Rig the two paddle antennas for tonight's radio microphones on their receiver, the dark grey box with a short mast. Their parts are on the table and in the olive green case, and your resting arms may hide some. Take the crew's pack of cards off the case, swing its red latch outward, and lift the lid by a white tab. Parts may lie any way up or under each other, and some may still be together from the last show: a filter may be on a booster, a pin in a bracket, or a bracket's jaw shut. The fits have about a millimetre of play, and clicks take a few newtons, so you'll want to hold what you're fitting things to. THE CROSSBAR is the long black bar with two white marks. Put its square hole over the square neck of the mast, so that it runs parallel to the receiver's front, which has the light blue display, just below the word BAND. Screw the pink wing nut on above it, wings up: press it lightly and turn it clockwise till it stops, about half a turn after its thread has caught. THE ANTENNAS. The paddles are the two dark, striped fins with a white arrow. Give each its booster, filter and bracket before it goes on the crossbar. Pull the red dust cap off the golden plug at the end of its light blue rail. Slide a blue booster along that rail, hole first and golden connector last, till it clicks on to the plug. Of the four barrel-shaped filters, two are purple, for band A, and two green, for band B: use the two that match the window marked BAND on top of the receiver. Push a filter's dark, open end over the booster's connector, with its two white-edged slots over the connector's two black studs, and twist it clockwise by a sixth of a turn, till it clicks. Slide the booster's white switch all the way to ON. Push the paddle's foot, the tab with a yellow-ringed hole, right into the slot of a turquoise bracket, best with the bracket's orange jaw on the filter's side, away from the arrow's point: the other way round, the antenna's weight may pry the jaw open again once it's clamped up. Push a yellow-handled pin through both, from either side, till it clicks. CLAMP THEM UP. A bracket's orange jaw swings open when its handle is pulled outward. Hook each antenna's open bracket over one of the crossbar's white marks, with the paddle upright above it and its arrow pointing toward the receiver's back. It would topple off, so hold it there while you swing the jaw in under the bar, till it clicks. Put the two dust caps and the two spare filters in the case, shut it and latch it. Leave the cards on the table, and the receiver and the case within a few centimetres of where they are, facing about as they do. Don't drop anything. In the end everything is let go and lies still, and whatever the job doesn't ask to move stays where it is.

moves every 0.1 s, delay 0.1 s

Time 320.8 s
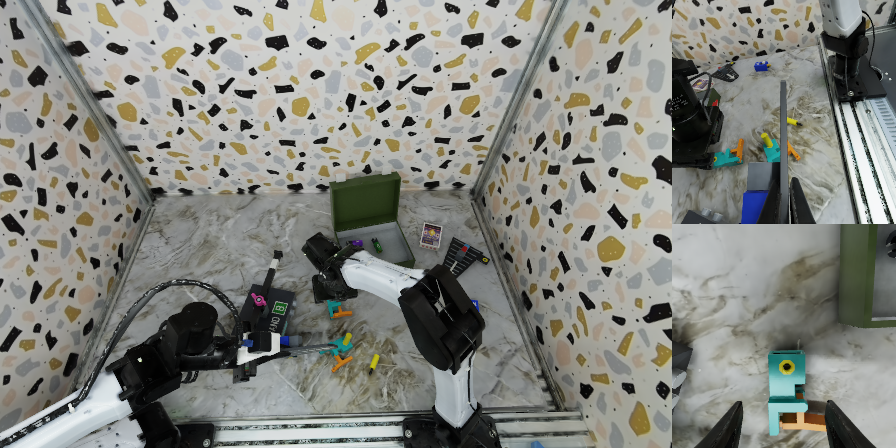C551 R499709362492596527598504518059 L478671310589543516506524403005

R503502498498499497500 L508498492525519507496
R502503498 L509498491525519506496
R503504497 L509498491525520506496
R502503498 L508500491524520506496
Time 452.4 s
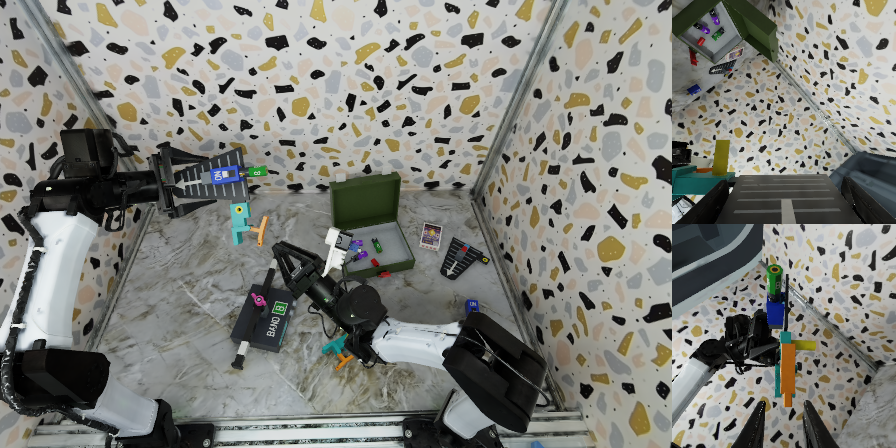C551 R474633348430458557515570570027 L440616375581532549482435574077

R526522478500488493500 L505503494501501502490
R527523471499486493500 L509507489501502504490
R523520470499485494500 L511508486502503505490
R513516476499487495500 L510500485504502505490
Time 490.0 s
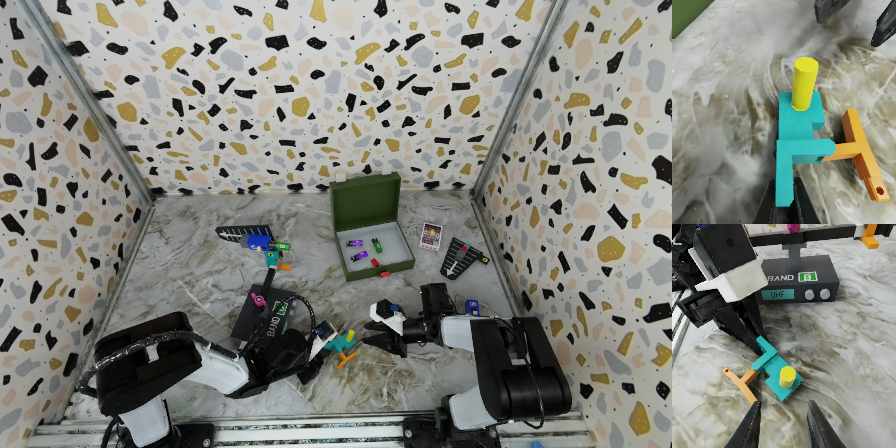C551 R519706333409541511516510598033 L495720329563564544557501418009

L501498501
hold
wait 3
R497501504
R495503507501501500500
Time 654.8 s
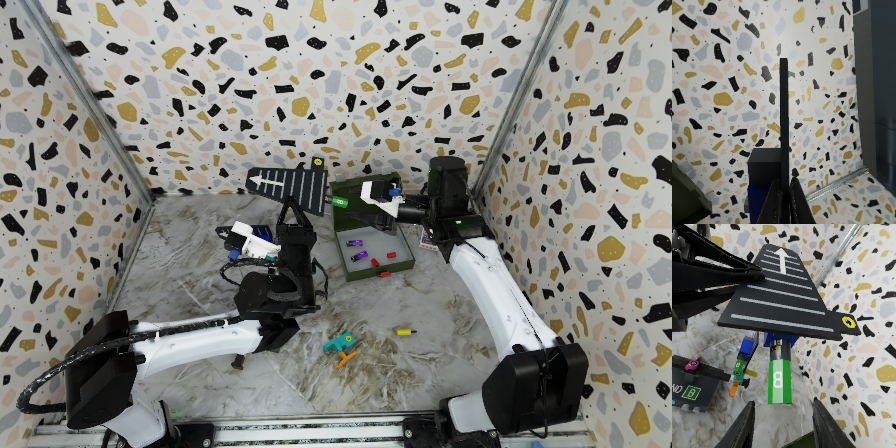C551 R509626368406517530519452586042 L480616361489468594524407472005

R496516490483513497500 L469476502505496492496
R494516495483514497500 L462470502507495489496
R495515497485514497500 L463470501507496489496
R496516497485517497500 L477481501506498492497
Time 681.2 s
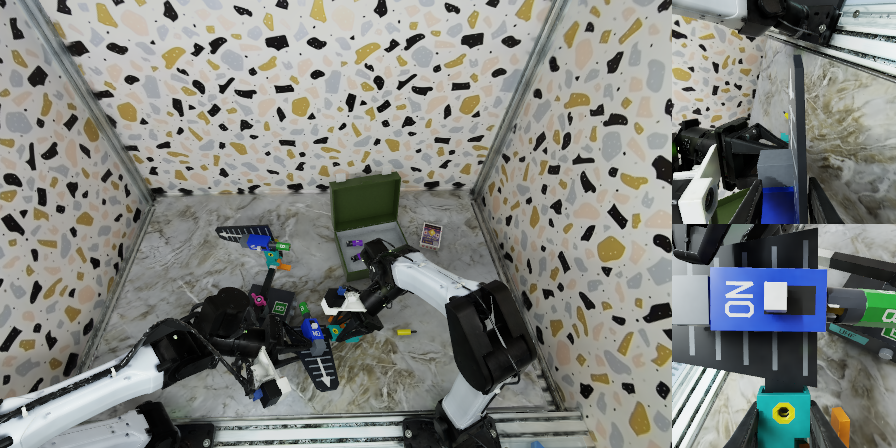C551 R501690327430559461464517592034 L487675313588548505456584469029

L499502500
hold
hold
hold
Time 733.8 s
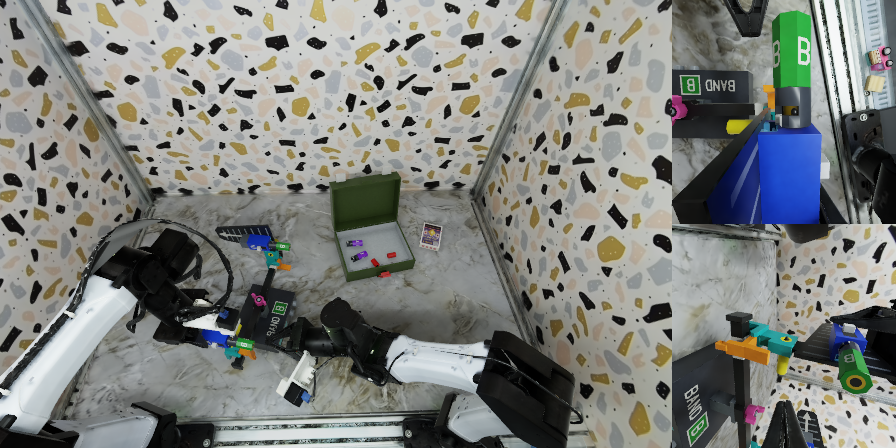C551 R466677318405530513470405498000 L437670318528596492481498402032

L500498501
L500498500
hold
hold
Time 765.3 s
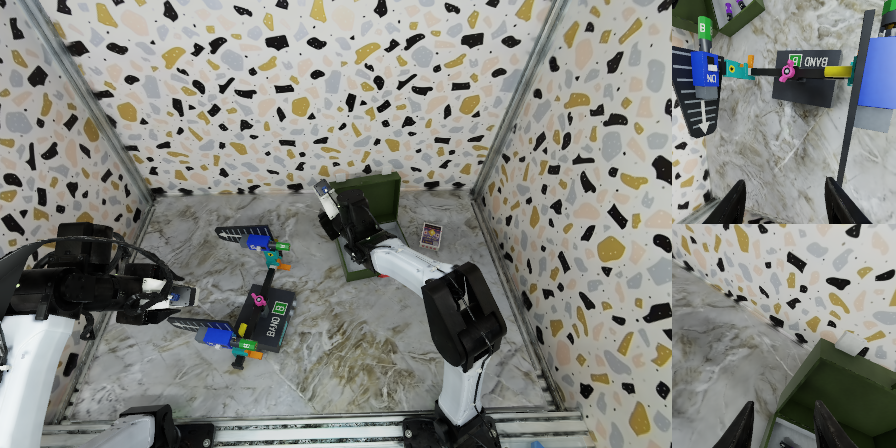C551 R498669407463539585583472549043 L424652332538582542495547412053

R517495526493514510500
R519496525493514510500
R519497521493513509500
R517495523494513509500
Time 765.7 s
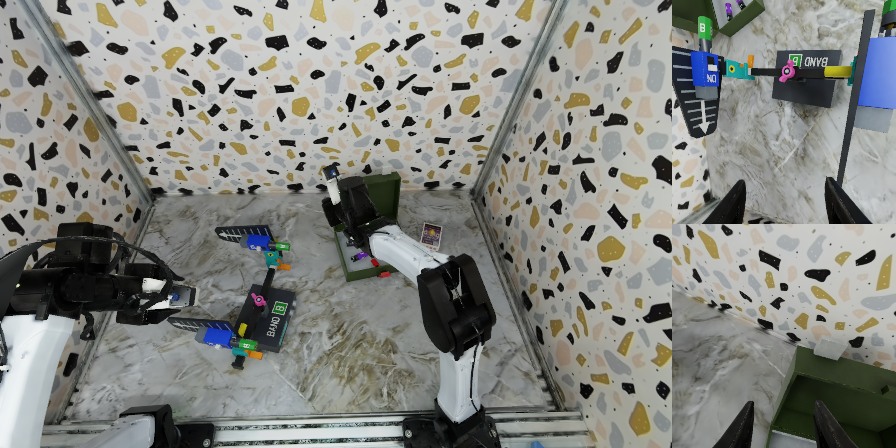C551 R501667416469541586590485540043 L424652332538582542495547412053

R516496518495511507500
R515499514495510505500
R513500512496508504500
R512500512497507503500
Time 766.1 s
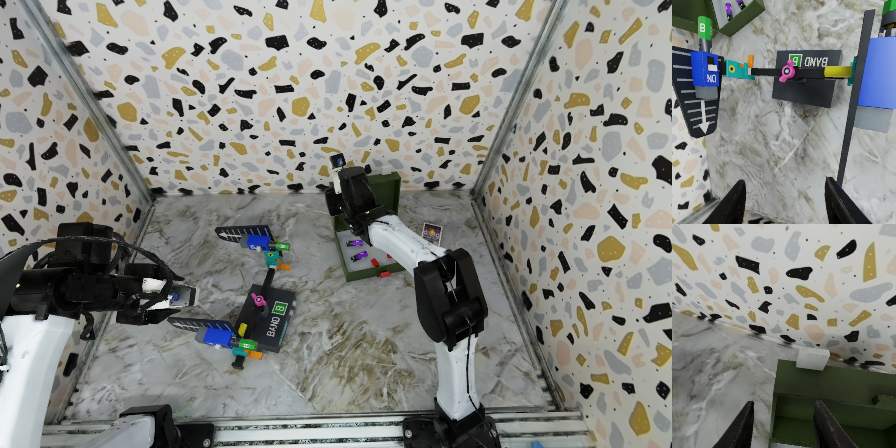C551 R503667422474543586595494532043 L424652332538582542495547412053

R513499512498507502500
R512498511498506502500
R512497511499506502500
R512497511499506502500
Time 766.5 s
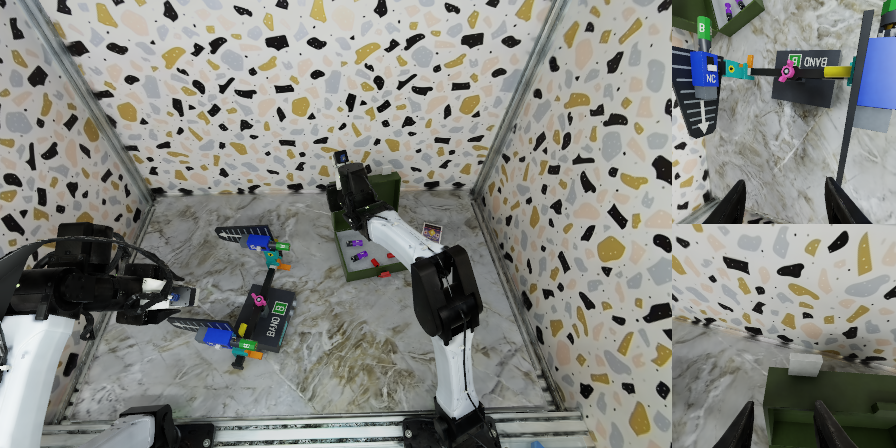C551 R504667425476544586596498528043 L424652332538582542495547412053

R511497509499505501500
R510497506499504500500
R509497504500504500500
R508497503500503499500
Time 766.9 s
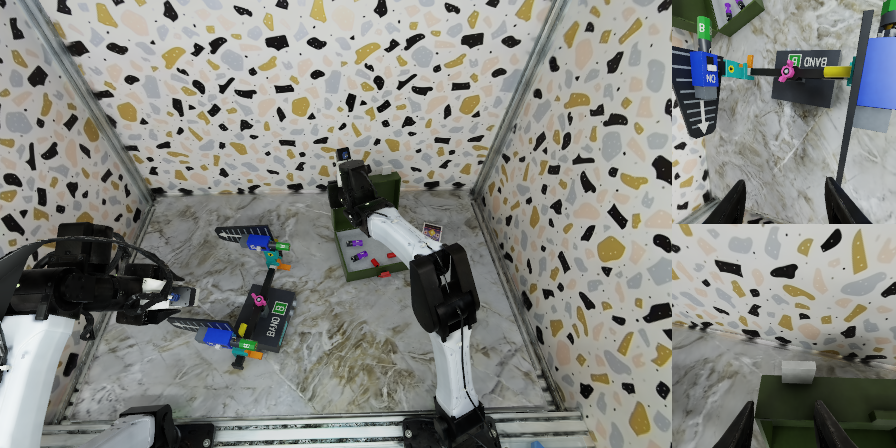C551 R505668427477545586597500526043 L424652332538582542495547412053

R508496503500503499500
R508496503
R507496502
R505498501
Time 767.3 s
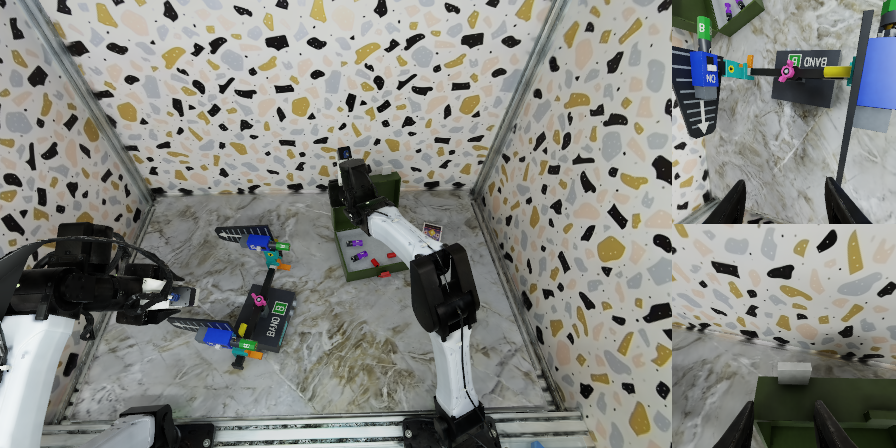C551 R506667427478545587597500524043 L424652332538582542495547412053

R502500500
hold
hold
R499498500
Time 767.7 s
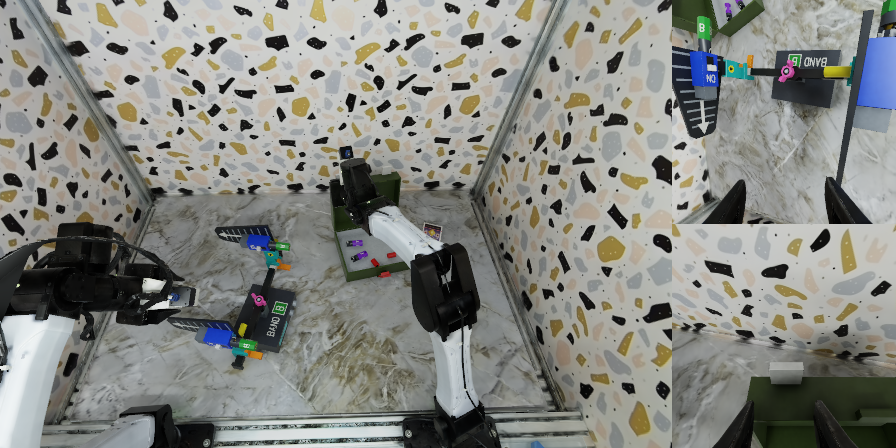C551 R507667428480545587597500523043 L424652332538582542495547412053

hold
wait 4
R499501508502501501500
R499502514503501501500
R499502516503502501500
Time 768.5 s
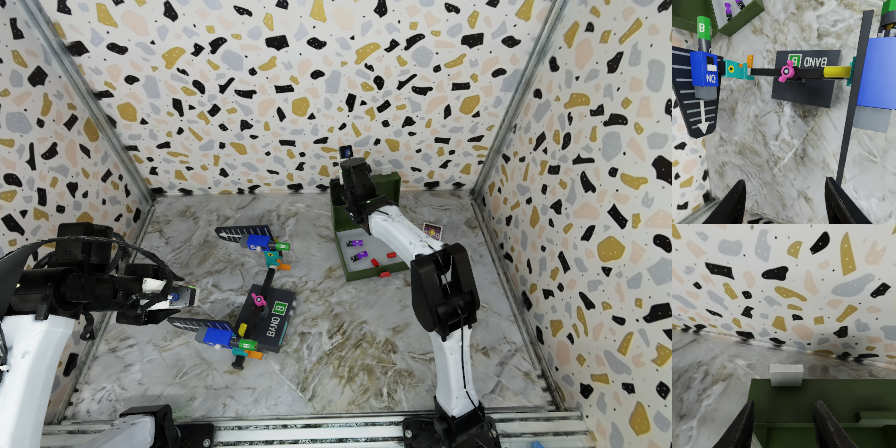C551 R507667428480545587597500523043 L424652332538582542495547412053

R500504516503502501500
R501502514503502501500
R501500514503501501500
R501498511503501501500
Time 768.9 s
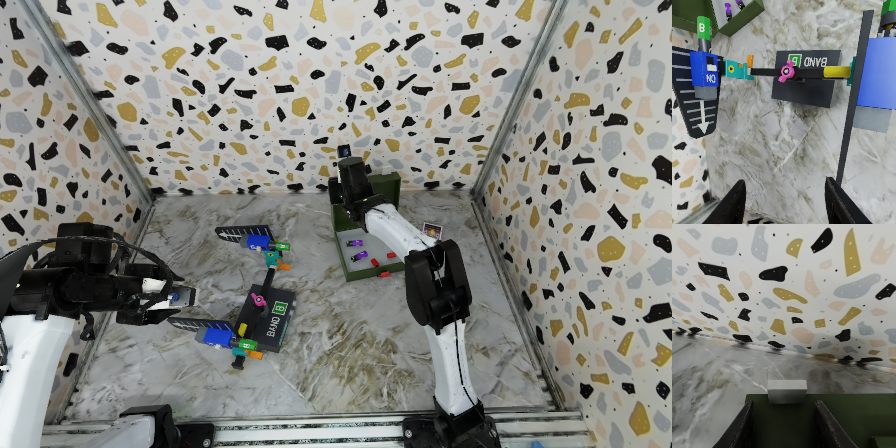C551 R506669432481544588598500522043 L424652332538582542495547412053

R500498510
R500500509
R499501511
R500503510
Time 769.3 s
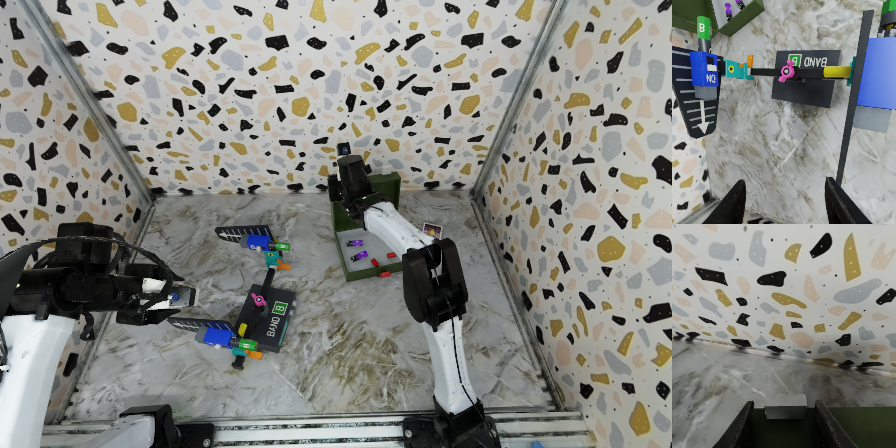C551 R506669435481543588598500521043 L424652332538582542495547412053

R501502507
R502502504
R501500503
R501499503
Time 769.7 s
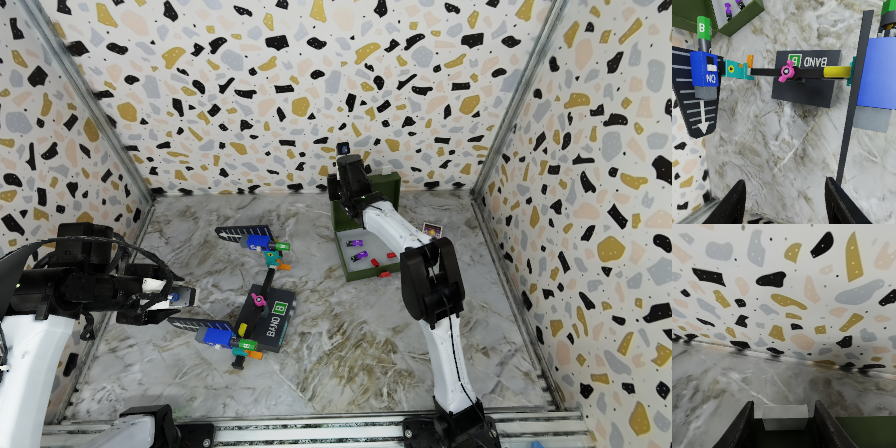C551 R506670436481543588598500521043 L424652332538582542495547412053

R501500503501500501495
R501500503501500501495
R501501502501500501494
R500500502501500501494
R499499501501500501494
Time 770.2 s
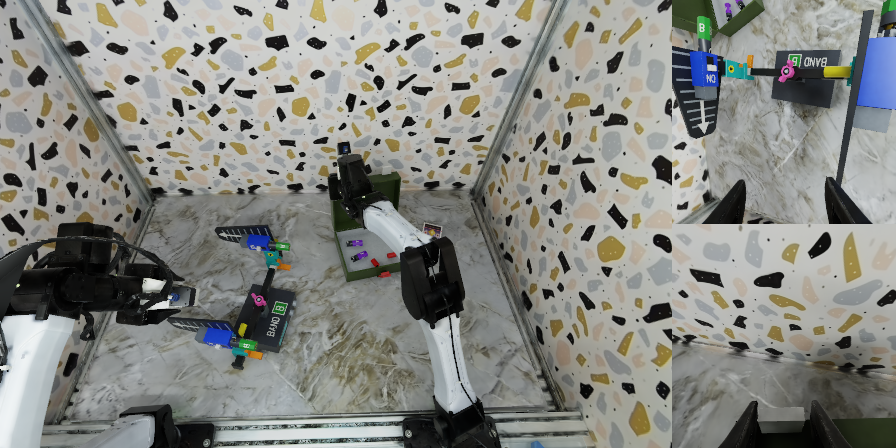C551 R506670437481542589598500521037 L424652332538582542495547412053

R499500500500500500494
R499501500500500500494
R499501499500500500494
R500501500500500500494
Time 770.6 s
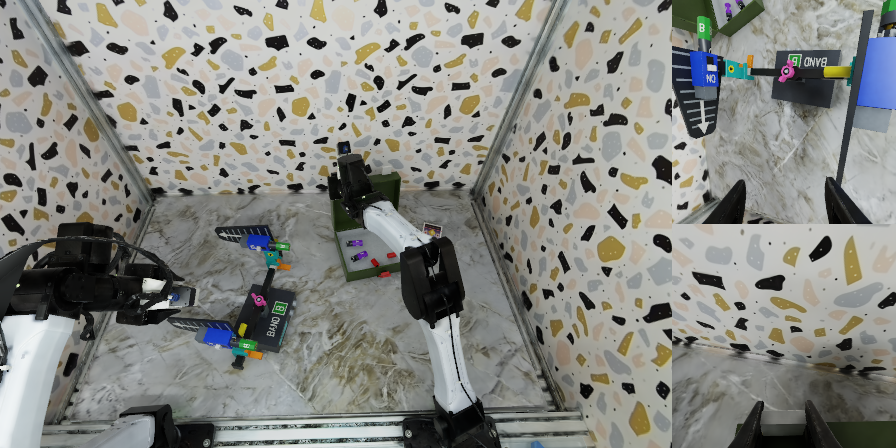C551 R506669437481542589598500521029 L424652332538582542495547412053

R501501500499500500494
R501501500499500500495
R501501500499500500495
R501501500499500500507
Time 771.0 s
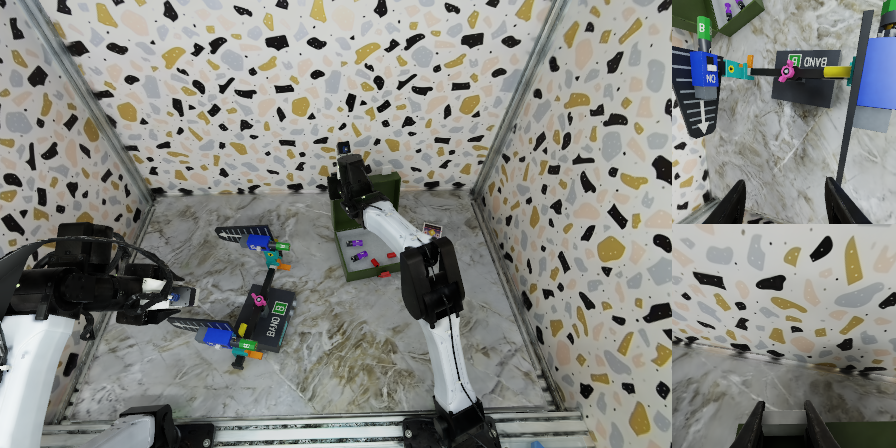C551 R506669437481542589598500521028 L424652332538582542495547412053

hold
hold
hold
R503499487497500499500
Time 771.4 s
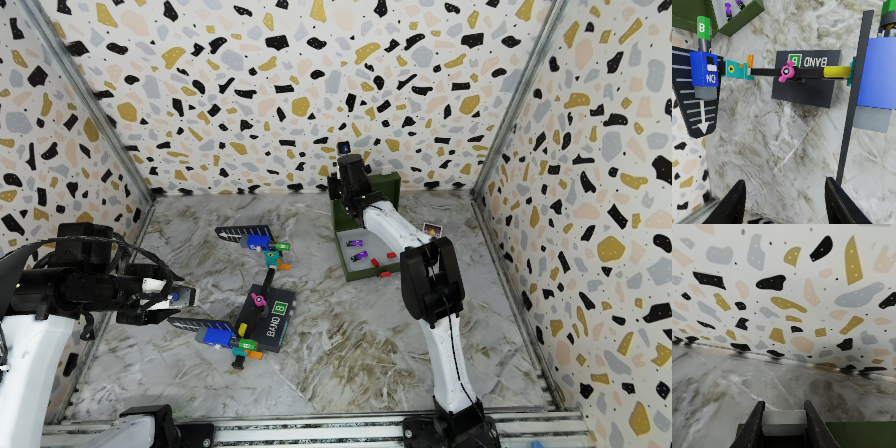C551 R506669437481542589598500521028 L424652332538582542495547412053

R505496475495500499500
R508495460492500498500
R511495448489500497500
R510497451489501497500
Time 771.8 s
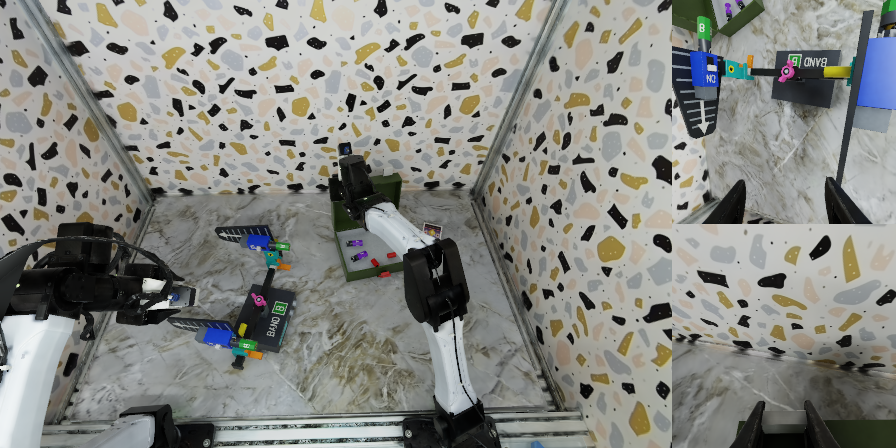C551 R507668433480543588598501522028 L424652332538582542495547412053

R510501450488501497500
R511505448488501497500
R510506451489501497500
R510511449488501497500
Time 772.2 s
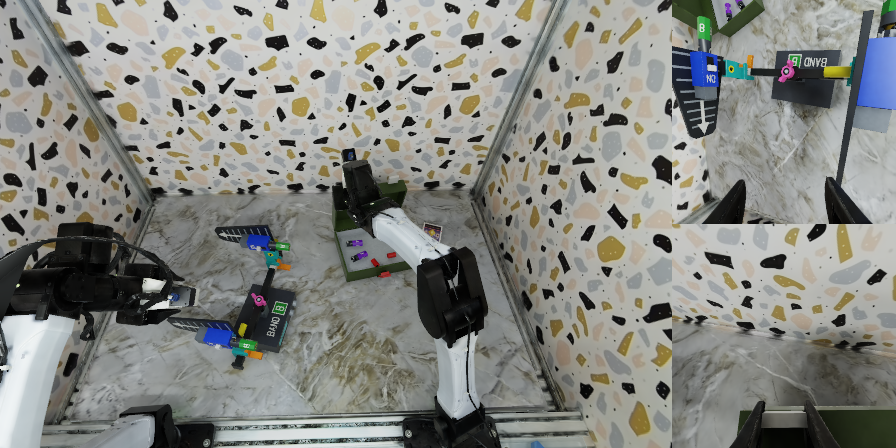C551 R509667421480550585598501522028 L424652332538582542495547412053

R510516448487501497500
R510517452488502497500
R511522450487502497500
R511527449487501497500
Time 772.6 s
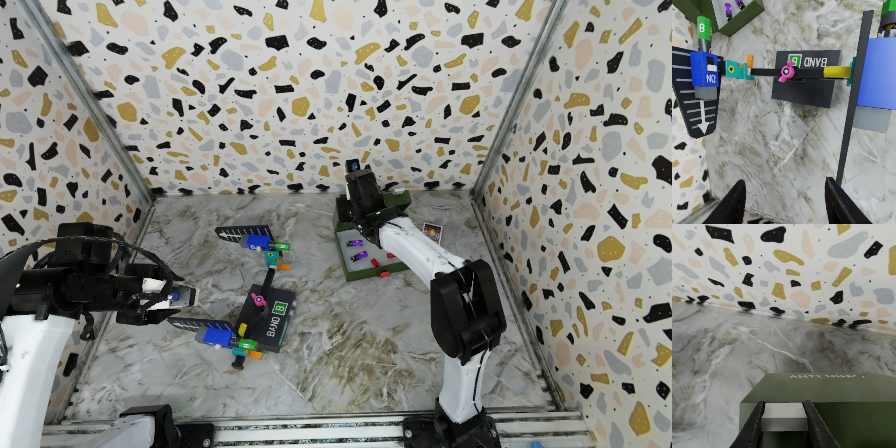C551 R512668410481556581598501522028 L424652332538582542495547412053

R511527453487502497500
R511532452486502496500
R510537452485502496500
R511537455485502496500
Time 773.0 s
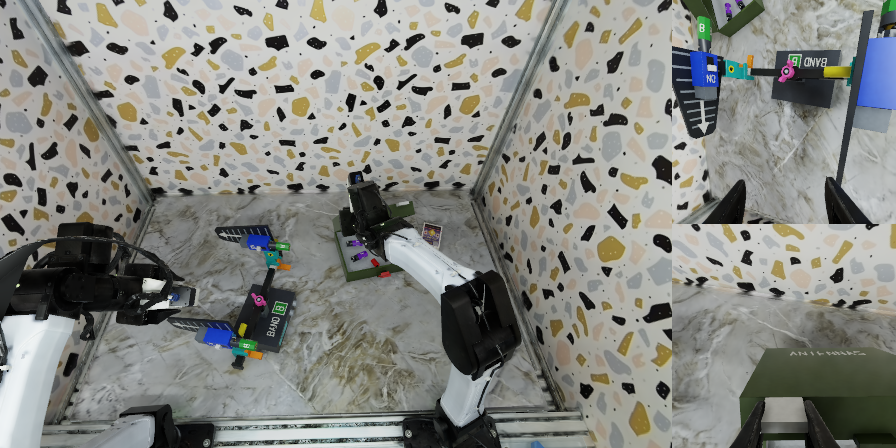C551 R514672401482560578598501521028 L424652332538582542495547412053

R510544455484501496500
R510550456484501495500
R509550458484500495500
R509556460483500495500
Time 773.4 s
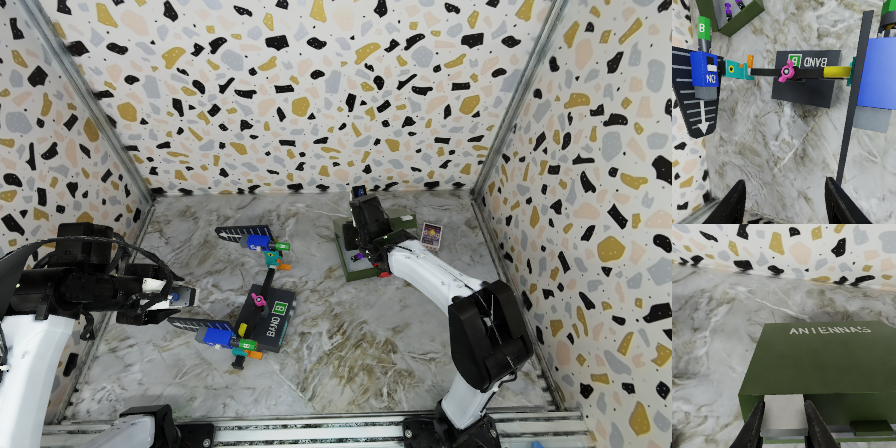C551 R515678393483565574598503520028 L424652332538582542495547412053

R508558463483499494500
R508562463483499493500
R507557467484499492500
R507556471484498492500
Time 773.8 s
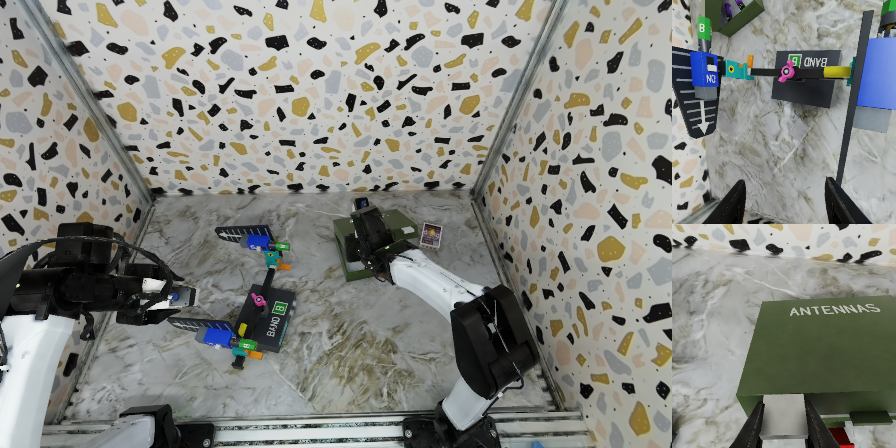C551 R517684387483569570598504519028 L424652332538582542495547412053

R506552475486498493500
R505549477487498493500
R504545479488498494500
R504538483491499495500
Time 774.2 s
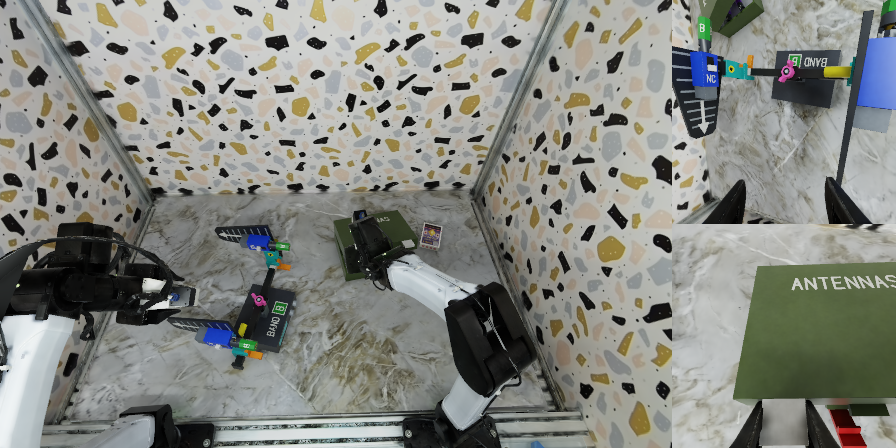C551 R517693383485576564598503520028 L424652332538582542495547412053

R503529486493499496500
R502524488495499497500
R502521489496500498500
R502522489496500498500
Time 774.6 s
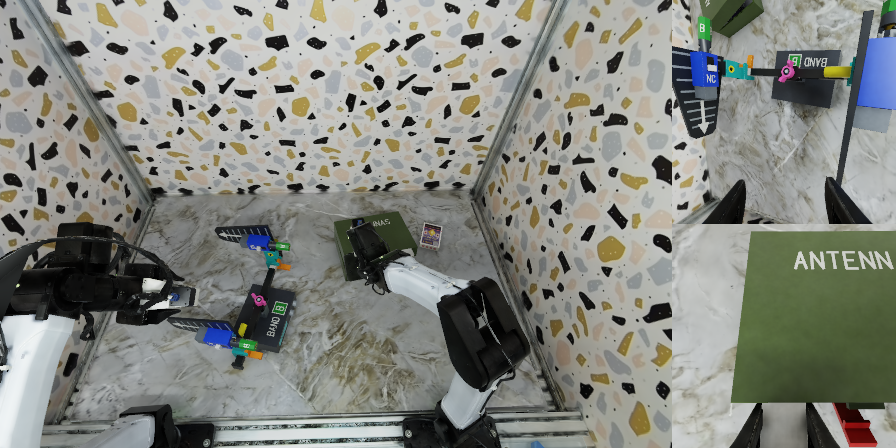C551 R518699381487579560598501520028 L424652332538582542495547412053

R502520489496500499500
R502517490496499499500
R502514491497499499500
R502513491497499499500
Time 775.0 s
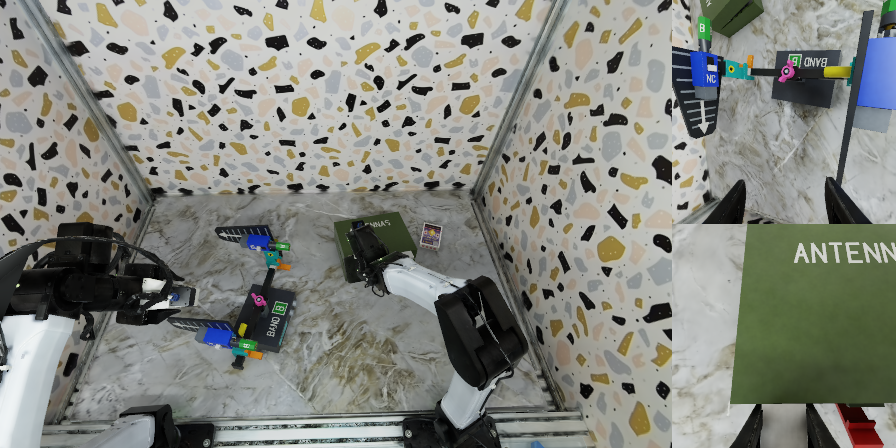C551 R518701380487580559598501520028 L424652332538582542495547412053

R502513491497499499516
R502513491497499499516
R501510493498499499511
R500503496
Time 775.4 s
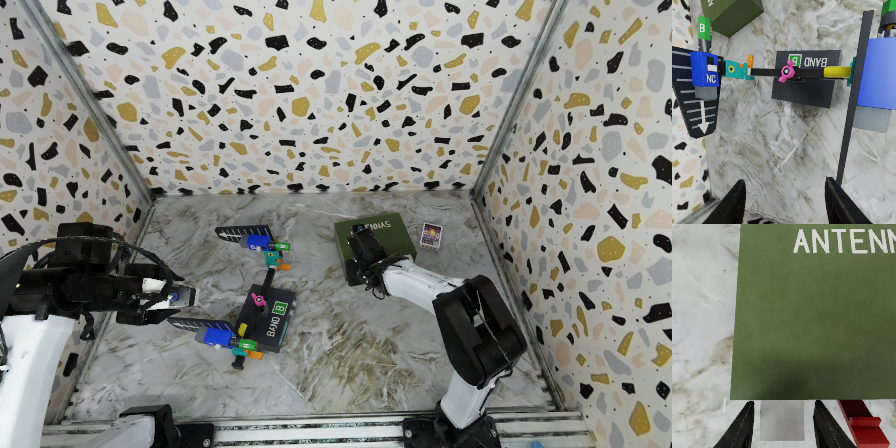C551 R518704379488581557598500520043 L424652332538582542495547412053

R499500498
R499499498
R499499498
R499498499
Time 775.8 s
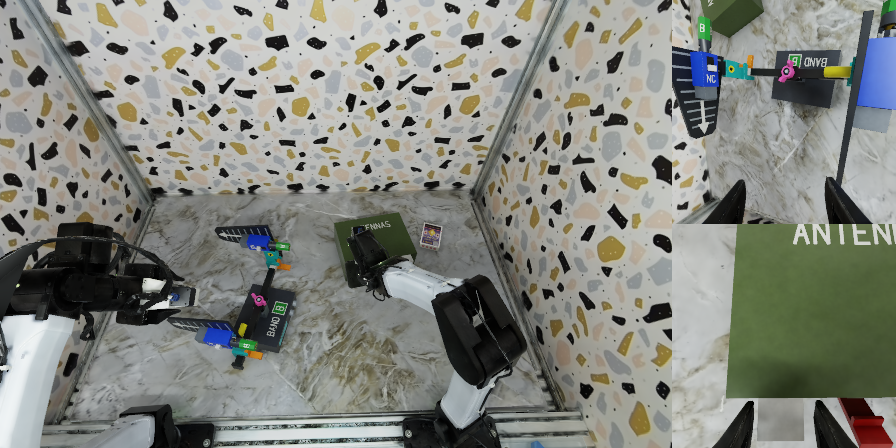C551 R519704378488581557598500520043 L424652332538582542495547412053

R499498499
R499498499
R499498499
R500498499
hold
hold
R500498500
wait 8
R501490493
R502481486
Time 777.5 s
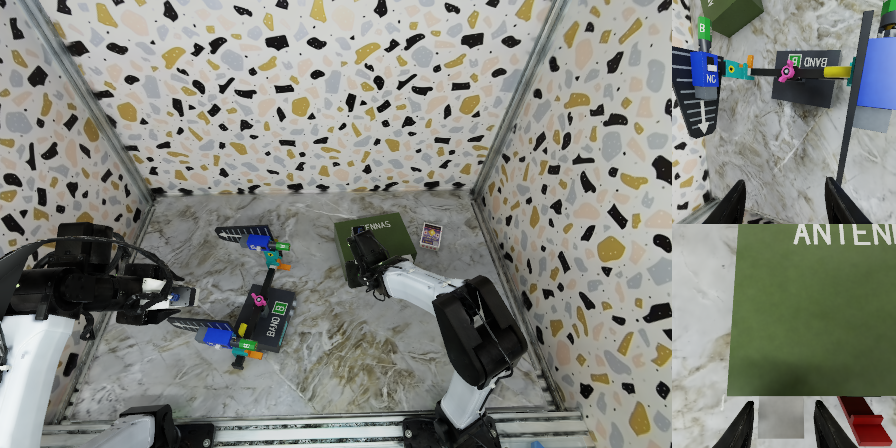C551 R519704378488581557598500520043 L424652332538582542495547412053

R512476478499501500495
R522478473497501498495
R522490475495501497494
R528508479492501497494
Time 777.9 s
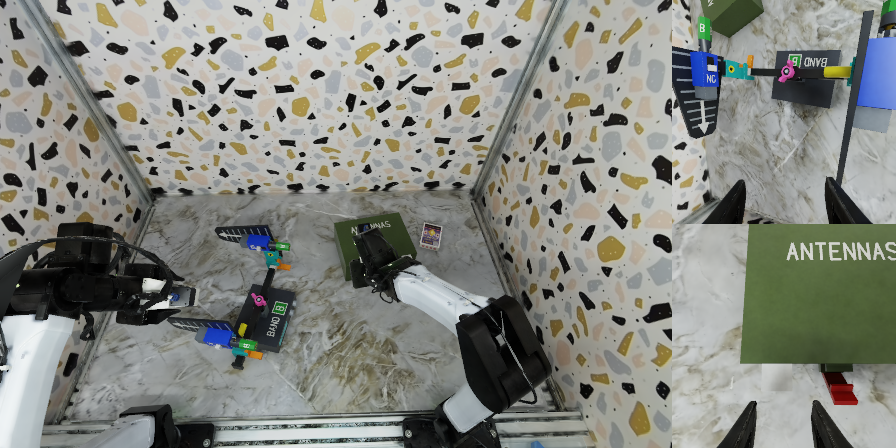C551 R521694373487580559598501521039 L424652332538582542495547412053

R534522483491501496494
R537528485490501496494
R530523488492500497494
R518519495496499499494
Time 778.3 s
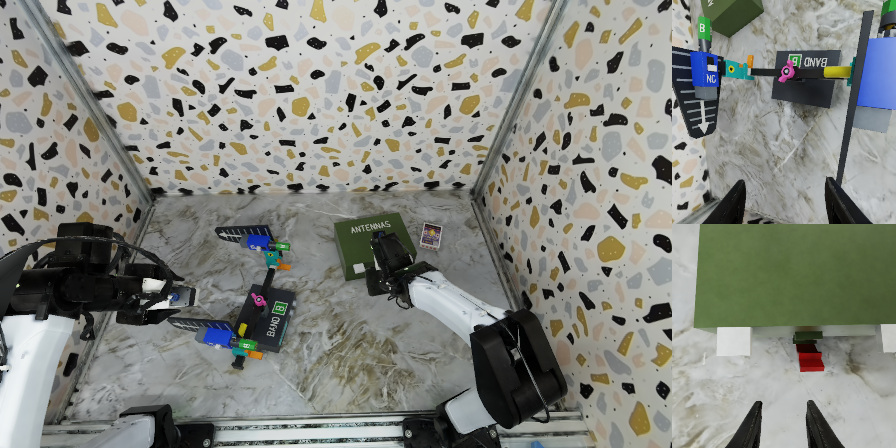C551 R532698368491585552598499518031 L424652332538582542495547412053

R510518500498498500494
R505518504499498500494
R503515507500499500494
R502516508499500500494
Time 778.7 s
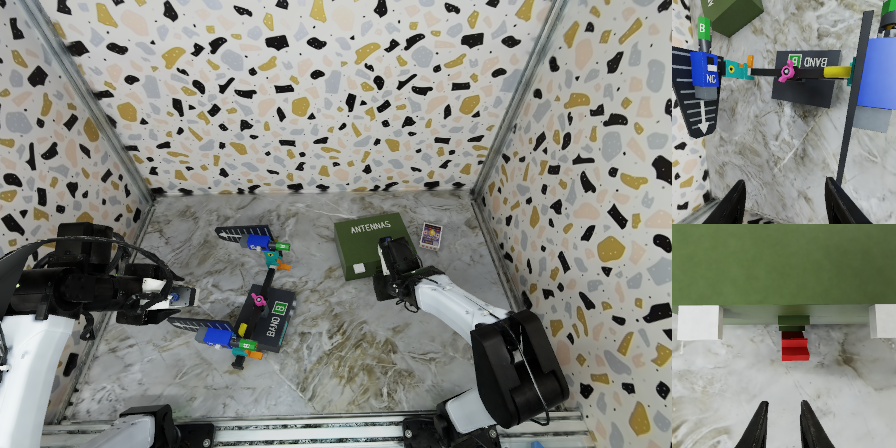C551 R536702366491586550598499519022 L424652332538582542495547412053

R503518506498500500494
R504518505498500500494
R504518505498501500494
R504517505498501500495
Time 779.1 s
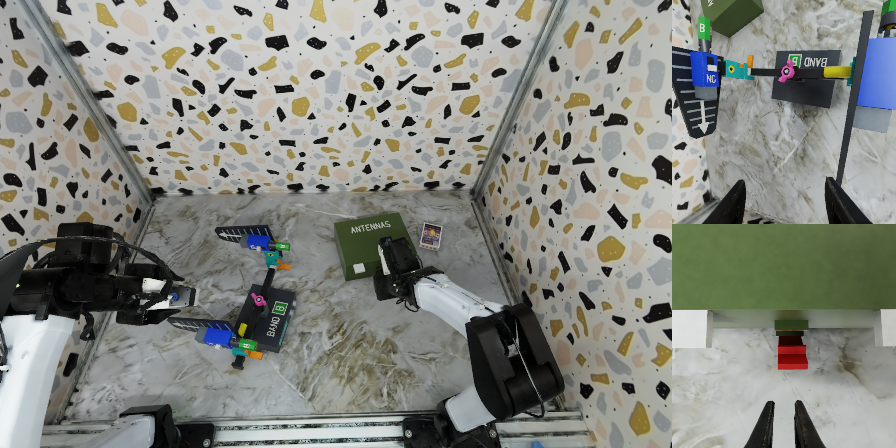C551 R536705368491586550598499520014 L424652332538582542495547412053

R503515504498501499495
R503512503499500499495
R502510502499500500495
R502510501499500500495
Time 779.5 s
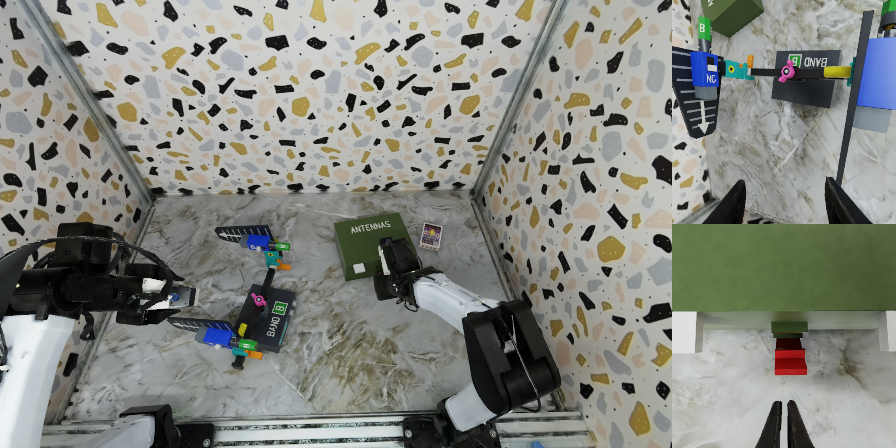C551 R537706368491586550598499520003 L424652332538582542495547412053

R502510501
R502509501
R502508501
R501506501499501500507
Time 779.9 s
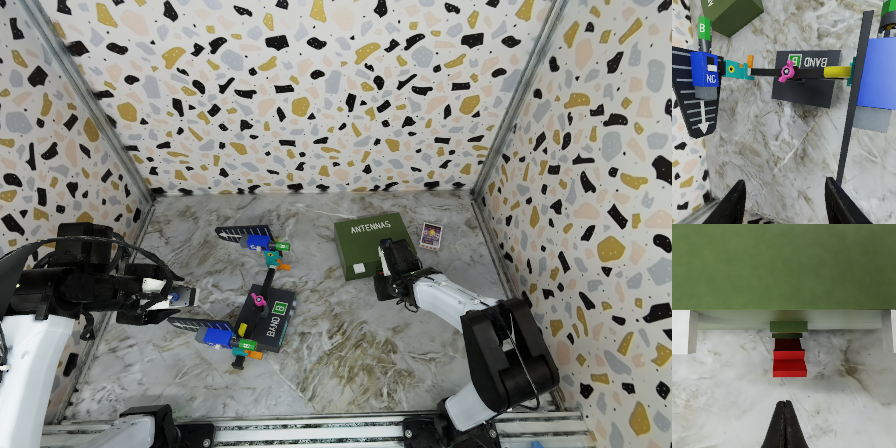C551 R537708369491586550598499520000 L424652332538582542495547412053

R501503500
hold
hold
hold
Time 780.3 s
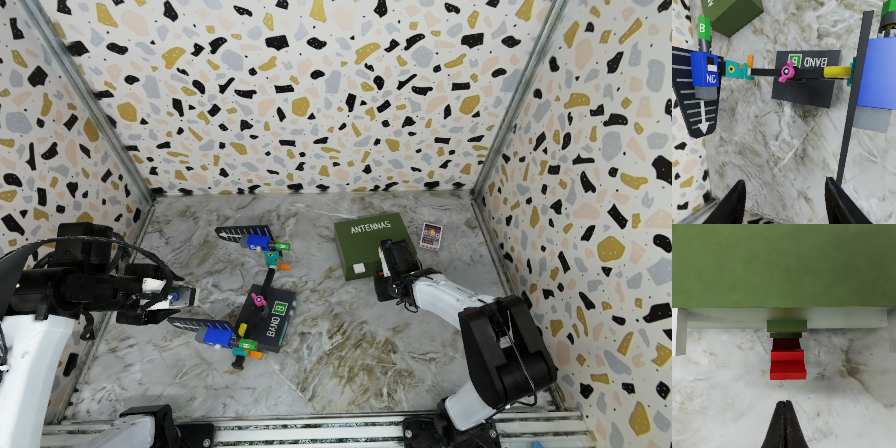C551 R537709369491586549598499519000 L424652332538582542495547412053

hold
R500505505
R501511510
R500508514
R499499517
R496485521
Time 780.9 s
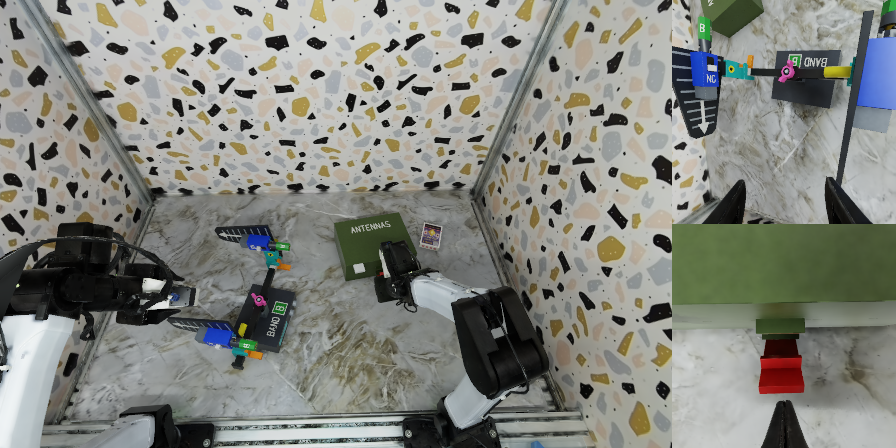C551 R538713370492588547598499518000 L424652332538582542495547412053

R494477526503499501500
R494479525
R494486522
R495491519
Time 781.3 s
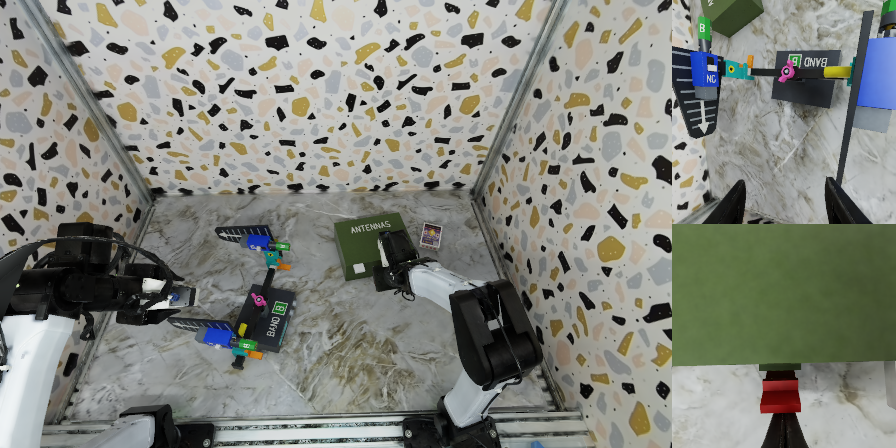C551 R537709376491587549598500518000 L424652332538582542495547412053

R496493517
R497493511
R498492509
R497491509
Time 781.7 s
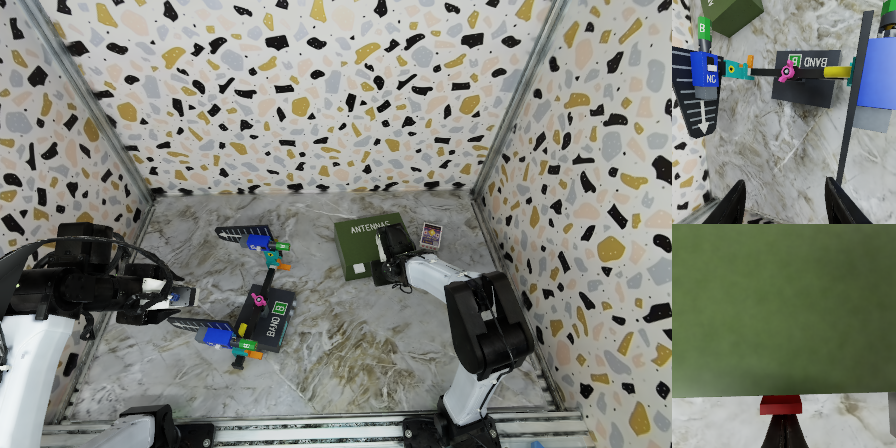C551 R536709379492588547598499518000 L424652332538582542495547412053

R497490509
R498482504
R499473499
R500466493503499501500
R501459487503499501500
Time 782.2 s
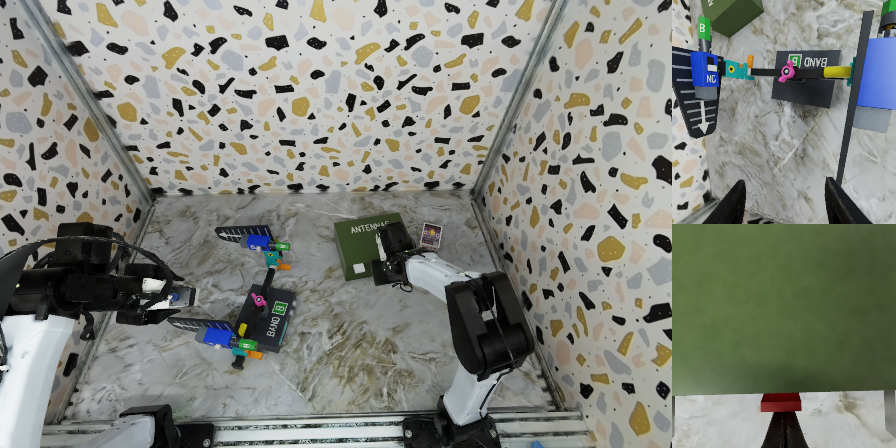C551 R536708379492588546598499519000 L424652332538582542495547412053

R501465490
R500477493
R499489496
R499493496
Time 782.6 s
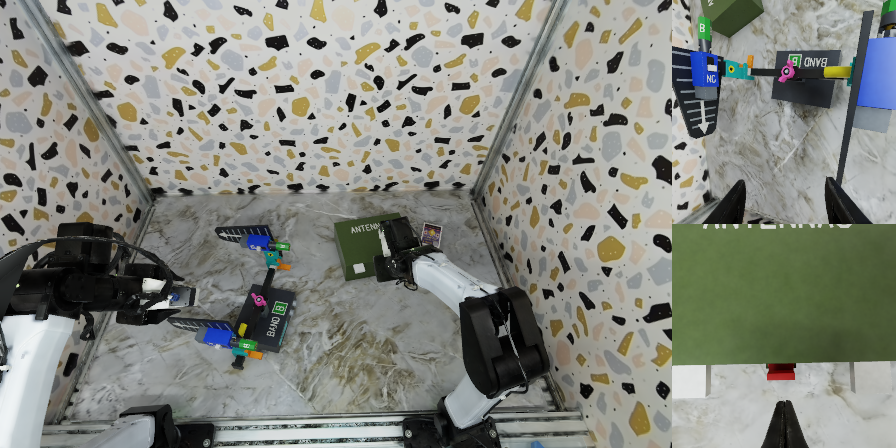C551 R537700377491587549598500519000 L424652332538582542495547412053

R499492498
R498492499
R498491501
R498493501
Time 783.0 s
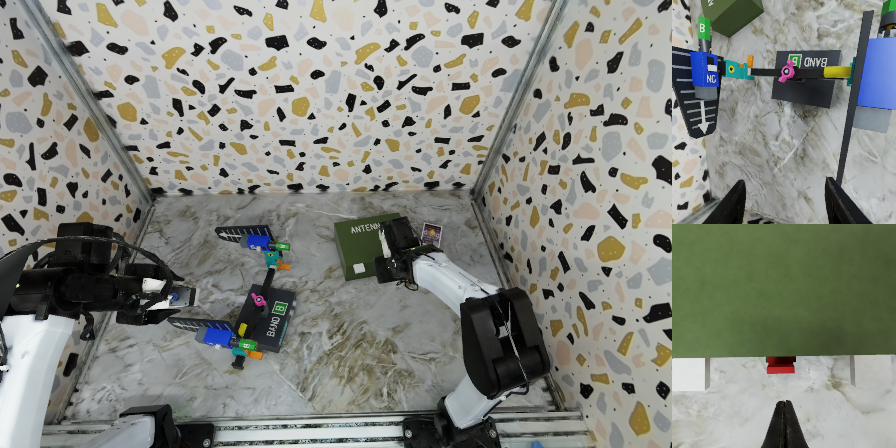C551 R537699376491588547598500519000 L424652332538582542495547412053

R499496501
hold
hold
hold
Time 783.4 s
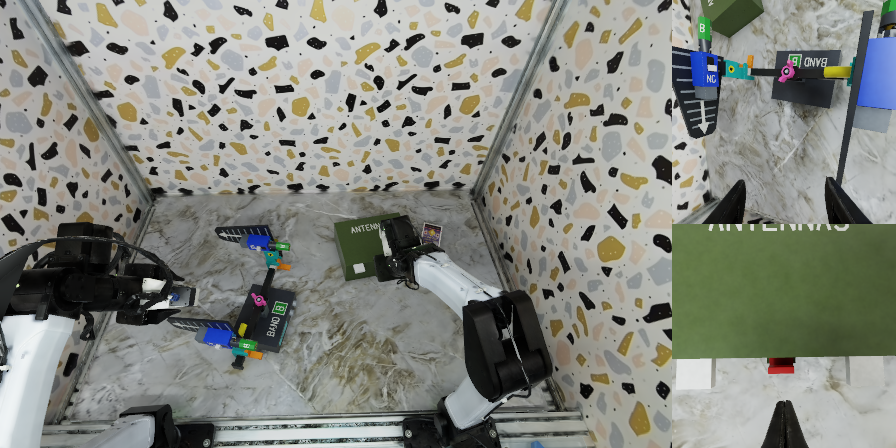C551 R537698376491587549598500519000 L424652332538582542495547412053

R500492500
R500483500
R504470496501501500540
R508461491501501500540
R518470478499500499540
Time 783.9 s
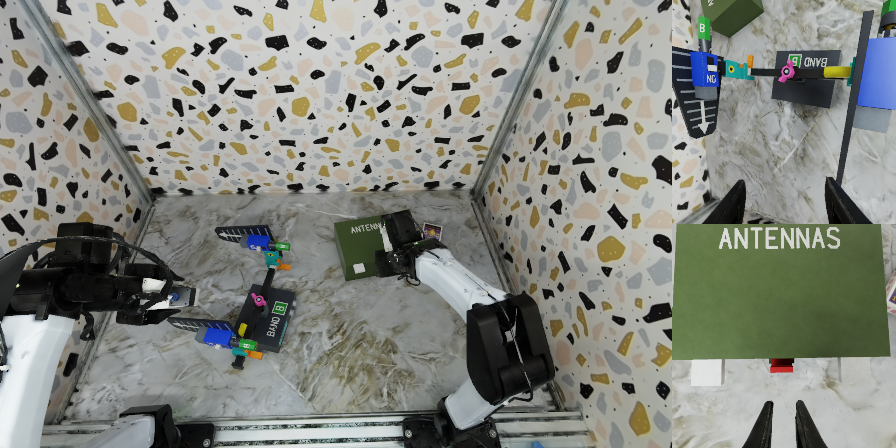C551 R537692376490586550598500519028 L424652332538582542495547412053

R524483472498500499521
R527498469496500499513
R518510475494500498500
R513515477493499498500
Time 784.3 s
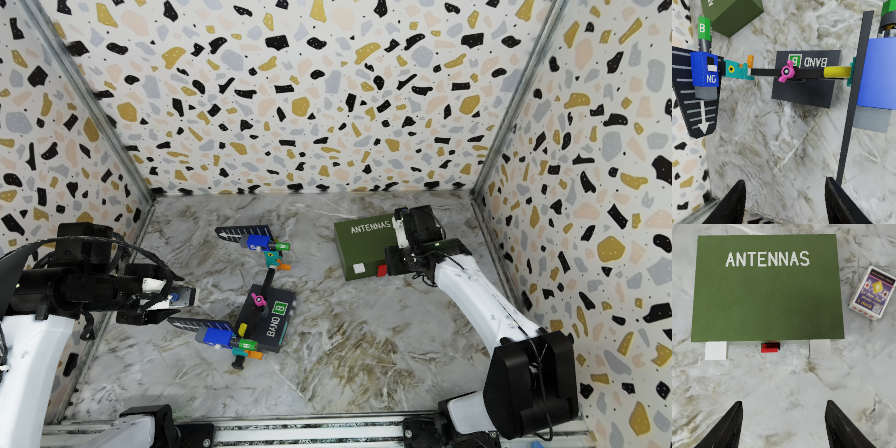C551 R543681371490584554598500518060 L424652332538582542495547412053

R511515480494499499500
R513513479495500499500
R513510482496500500500
R510510485497500500500
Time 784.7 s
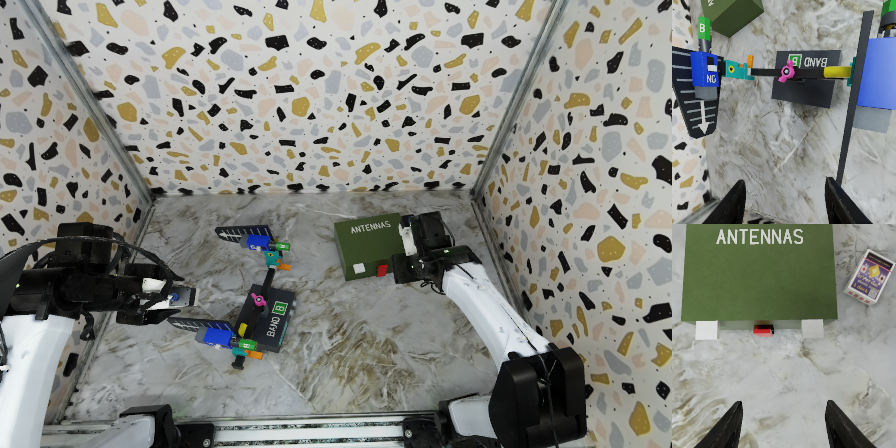C551 R546681366491585551598500519060 L424652332538582542495547412053

R509512487496500500500
R508513486496500499500
R507512487496500499500
R508512487496500499500
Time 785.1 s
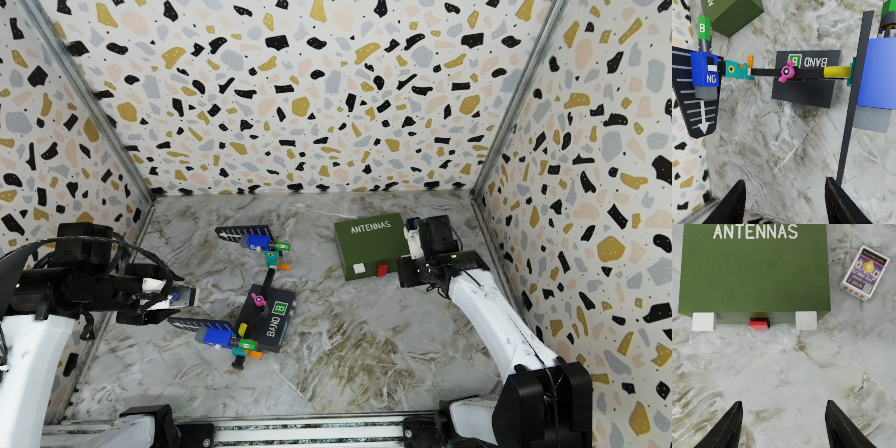C551 R549681363490585552598500519060 L424652332538582542495547412053

R506512490496500500500
R505513492496500500500
R503513493496500500500
R502513494496500500500
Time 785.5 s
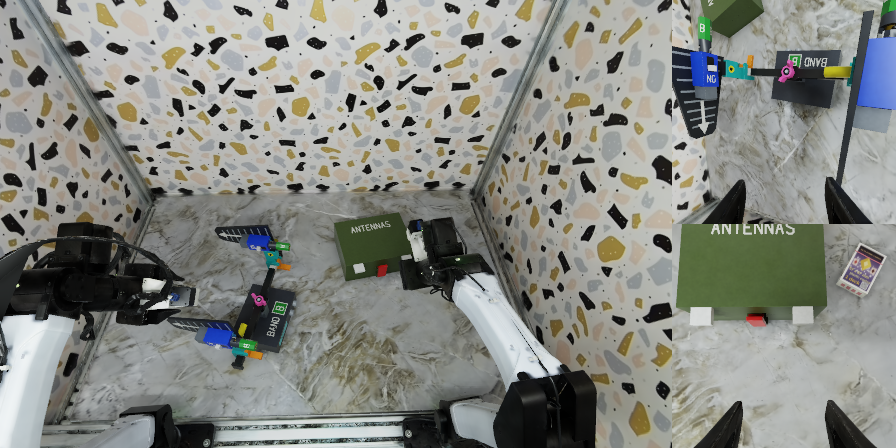C551 R550681362490585552598499519060 L424652332538582542495547412053

R502512494496501500500
R502512494497501500500
R502510495
R501506498
